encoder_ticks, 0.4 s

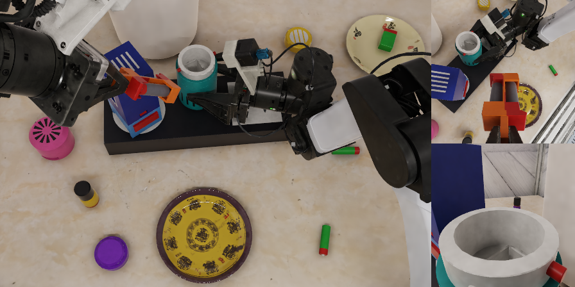R joints 22 136 62 73 -57 -1, 415 9 98, 21 98 0, 98 -21 0, 66. L joints -30 82 99 -72 17 6, 261 95 335, 32 -54 -78, -70 -69 19, 5. Camera 3 -2 745, 41 -2 -91, -1 -100 2
2297,3598,2751,2883,1401,2041,66,1704,2982,3178,1225,2247,2113,5

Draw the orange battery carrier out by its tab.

2297,3599,2751,2887,1400,2041,57,1704,2982,3178,1225,2247,2113,0
